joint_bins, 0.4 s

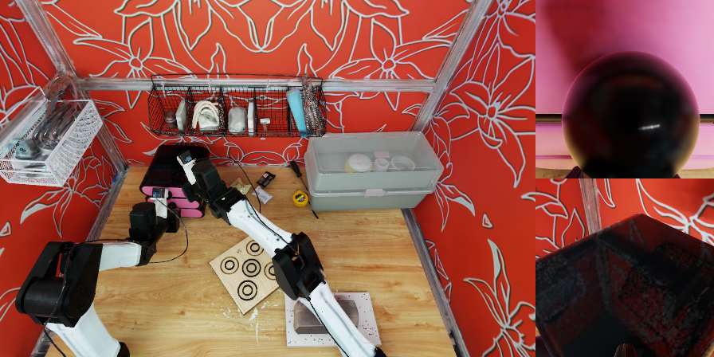R joints 46 150 142 -11 0 0, 519 208 198, 67 66 -34, 70 -71 -1, 0. L joints -3 104 43 32 0 0, 467 279 85, 88 -4 -48, -5 -100 0, 47. Camera -74 -65 877, 66 2 -75, 2 -100 -1

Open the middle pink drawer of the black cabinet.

126 133 127 123 135 128 0 128 128 129 126 127 127 50
